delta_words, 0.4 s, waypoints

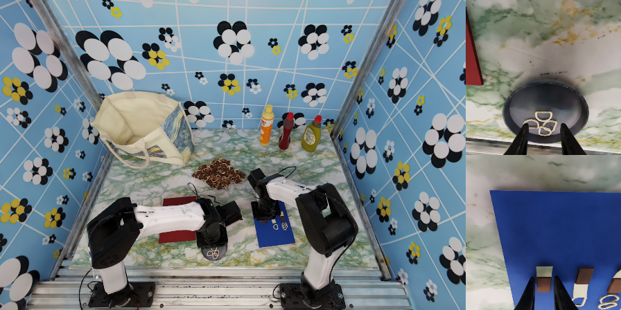R 114 867 384, 0 100 -1, 99 0 12, 18. L -77 848 278, 0 100 -1, 98 0 17, 33. Camera 886, -1 77 63, 100 1 0

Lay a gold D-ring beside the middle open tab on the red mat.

R right 10 up 23 near 1 tipaway 0 open 6 L left 1 down 15 tipaway 0 open 1
